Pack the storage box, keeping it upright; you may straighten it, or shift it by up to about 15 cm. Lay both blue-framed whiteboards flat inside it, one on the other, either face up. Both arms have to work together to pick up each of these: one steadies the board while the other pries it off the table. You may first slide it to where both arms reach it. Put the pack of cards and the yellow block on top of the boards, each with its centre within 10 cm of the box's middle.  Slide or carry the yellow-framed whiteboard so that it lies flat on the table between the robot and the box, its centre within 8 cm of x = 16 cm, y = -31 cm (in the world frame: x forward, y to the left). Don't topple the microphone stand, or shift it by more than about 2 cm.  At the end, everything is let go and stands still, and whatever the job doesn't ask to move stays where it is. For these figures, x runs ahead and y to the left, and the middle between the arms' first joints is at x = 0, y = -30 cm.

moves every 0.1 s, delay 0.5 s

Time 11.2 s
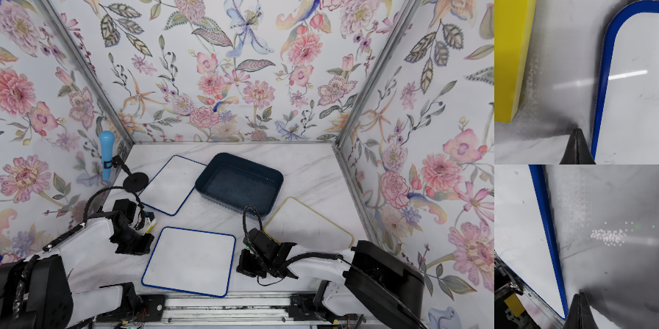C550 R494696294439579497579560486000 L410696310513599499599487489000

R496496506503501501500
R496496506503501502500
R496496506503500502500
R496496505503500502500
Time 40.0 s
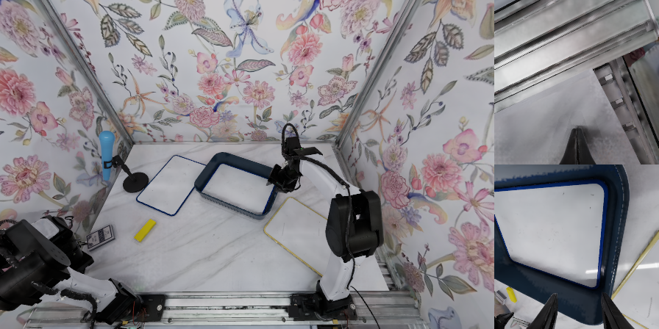C550 R526669364462591516583541462041 L357697289489593466409504541015

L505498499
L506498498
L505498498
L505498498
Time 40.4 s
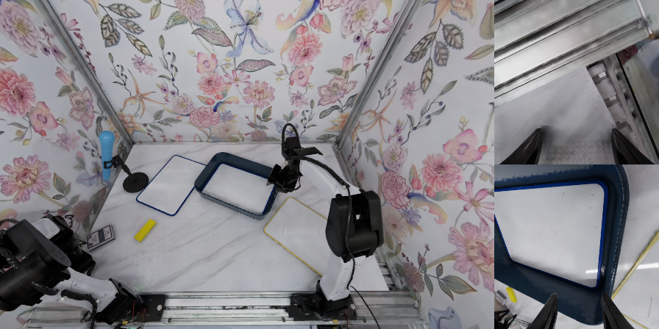C550 R526669364462591516583541462041 L355697291484594469409499542080

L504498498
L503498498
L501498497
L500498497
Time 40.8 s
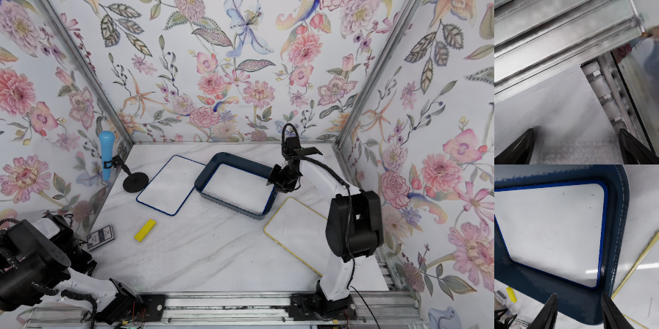C550 R526669364462591516583541462041 L355697291485594469409499542081

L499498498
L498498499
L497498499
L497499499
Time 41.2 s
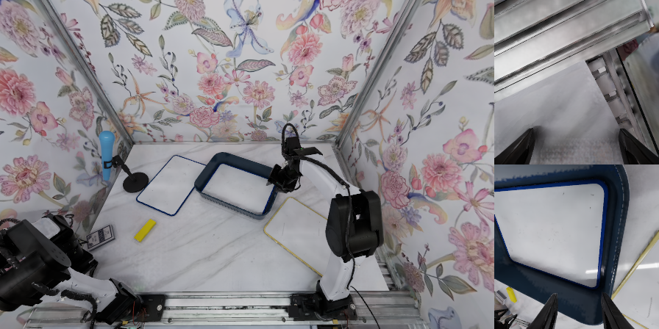C550 R526669364462591516583541462041 L356697291487594470409501541081

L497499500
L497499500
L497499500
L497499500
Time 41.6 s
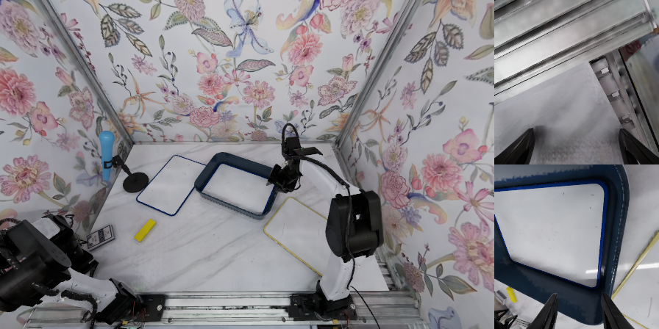C550 R526669364462591516583541462041 L357696291487594469409501541081

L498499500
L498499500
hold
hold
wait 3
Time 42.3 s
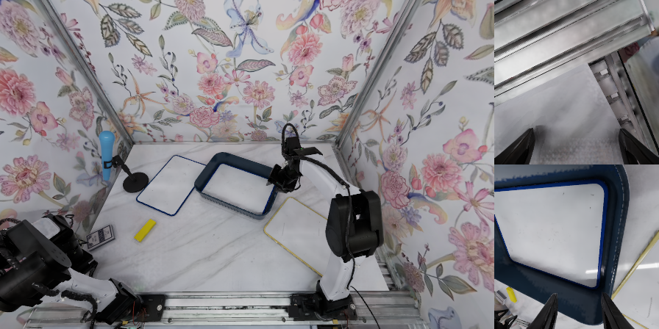C550 R526669364462591516583541462041 L357696290487594468409501542081

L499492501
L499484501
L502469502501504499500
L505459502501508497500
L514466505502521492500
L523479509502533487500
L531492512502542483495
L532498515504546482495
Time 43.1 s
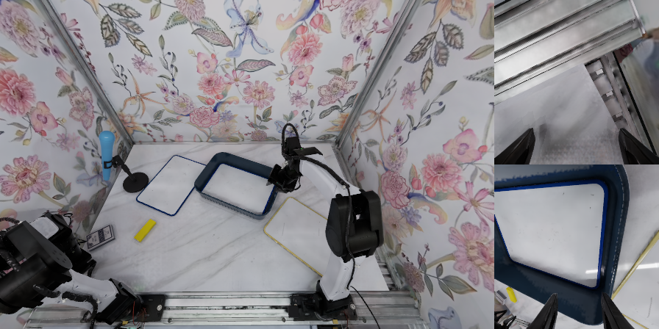C550 R526669364462591516583541462041 L355692291484594470409498542081

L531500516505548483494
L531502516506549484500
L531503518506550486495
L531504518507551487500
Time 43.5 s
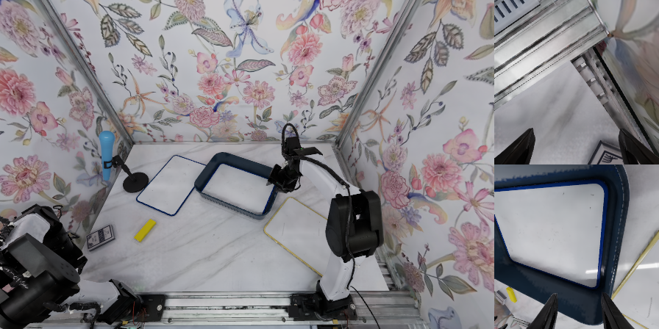C550 R526669364462591516583541462041 L357681294481596478422499562079

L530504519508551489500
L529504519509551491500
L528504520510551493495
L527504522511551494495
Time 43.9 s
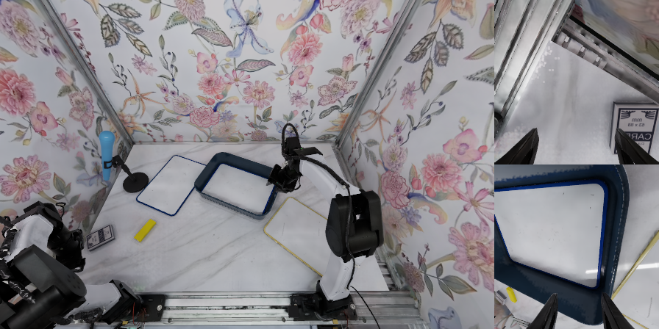C550 R526669364462591516583541462041 L364679299485598490457502590072

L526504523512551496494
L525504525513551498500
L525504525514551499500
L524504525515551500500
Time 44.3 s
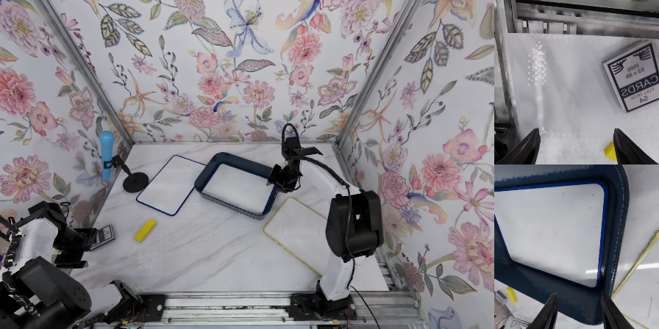C550 R526669364462591516583541462041 L371679303490600503503498600069

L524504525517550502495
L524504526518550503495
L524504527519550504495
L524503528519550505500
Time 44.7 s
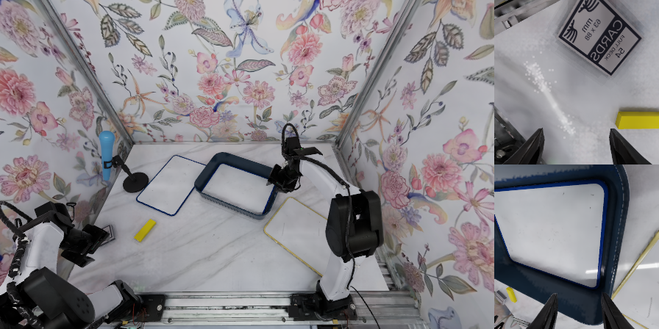C550 R526669364462591516583541462041 L378679308497599514549490587063

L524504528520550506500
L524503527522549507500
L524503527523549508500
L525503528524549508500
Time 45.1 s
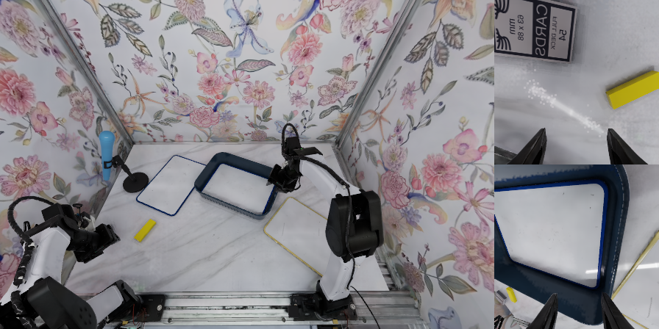C550 R526669364462591516583541462041 L384680312503597525582483554057

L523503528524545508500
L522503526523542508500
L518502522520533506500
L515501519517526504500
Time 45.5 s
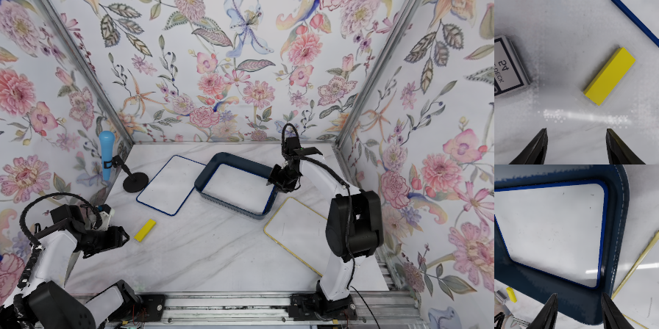C550 R526669364462591516583541462041 L390682317511593535598485510056

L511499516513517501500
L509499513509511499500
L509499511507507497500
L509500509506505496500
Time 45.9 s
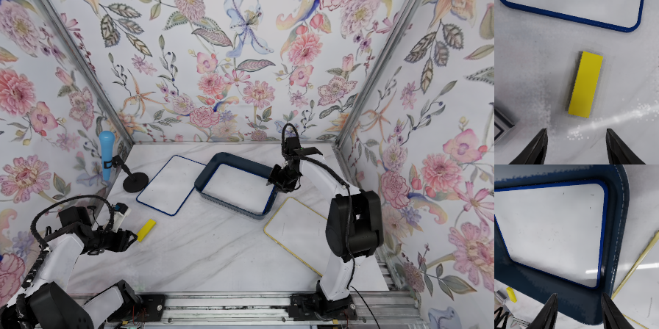C550 R526669364462591516583541462041 L395684321518588543595495470056

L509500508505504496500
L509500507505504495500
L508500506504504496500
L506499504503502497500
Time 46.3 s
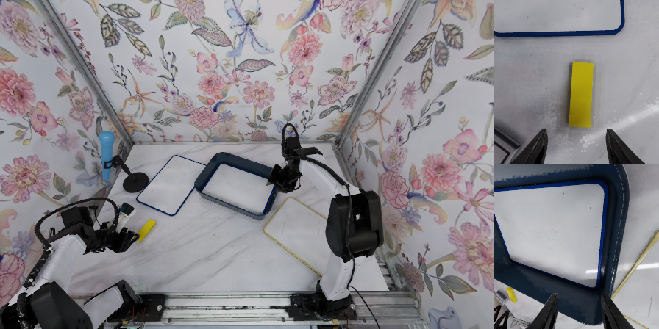C550 R526669364462591516583541462041 L396684323519586547591501460056

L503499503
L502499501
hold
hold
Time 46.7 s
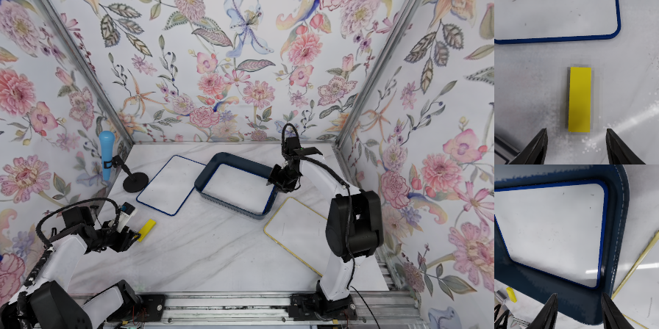C550 R526669364462591516583541462041 L397684324523584549590501457056

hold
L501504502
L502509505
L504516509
